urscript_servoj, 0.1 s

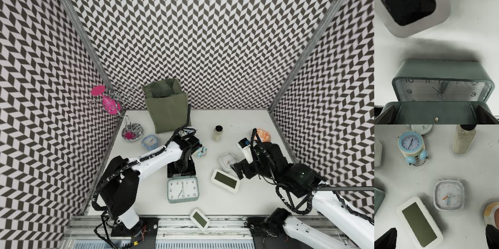R joints 34 52 50 -47 4 1, 226 -169 196, 56 29 -78, 49 -87 3, 92. L joints -43 99 73 -70 6 -49, 199 99 89, -15 1 -99, 11 -99 -3, 84. Camera -42 65 794, 63 1 -78, 0 -100 -1
servoj([0.5888, 0.9048, 0.8673, -0.8288, 0.0687, 0.0262]) # right
rq_move(4) # right
servoj([-0.7560, 1.7337, 1.2827, -1.2170, 0.0985, -0.8549]) # left
rq_move(25) # left

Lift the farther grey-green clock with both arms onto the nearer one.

servoj([0.6059, 0.9277, 0.8474, -0.9066, 0.0303, 0.0110]) # right
rq_move(0) # right
servoj([-0.7511, 1.7502, 1.2726, -1.1331, 0.0616, -0.8286]) # left
rq_move(65) # left
